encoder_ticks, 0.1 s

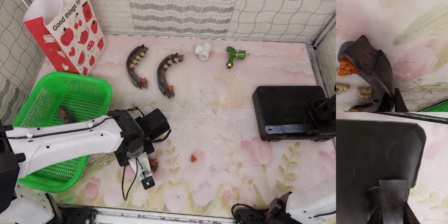R joints -30 100 68 -58 0 57, 269 -453 68, -1 0 -100, -100 -6 1, 26. L joints -53 99 58 -50 -10 100, 193 92 35, 11 9 -99, -45 89 4, 6. Camera -3 -23 711, 45 2 -89, 1 -100 -2
1710,3182,2820,1389,2043,2696,26,1447,3174,2713,1476,1935,3187,6

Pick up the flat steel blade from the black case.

1710,3182,2820,1390,2043,2696,0,1457,3180,2714,1503,1929,3214,0
